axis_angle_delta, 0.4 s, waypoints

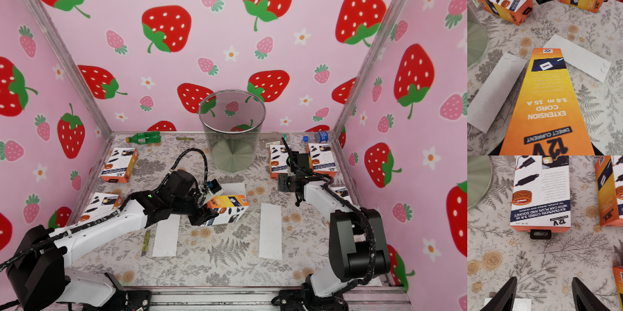R 393 -279 99, 58 -2 -81, -4 -100 -1, 61. L 253 13 155, 28 -64 -72, -90 -43 3, 50. Camera -116 -57 885, 63 0 -77, -1 -100 0

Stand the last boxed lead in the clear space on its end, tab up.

right position: 0.0 0.0 0.0; gripper: 6.2
left position: -3.2 3.8 2.5; rotation: 0.92 0.38 0.01 30.0; gripper: 3.7
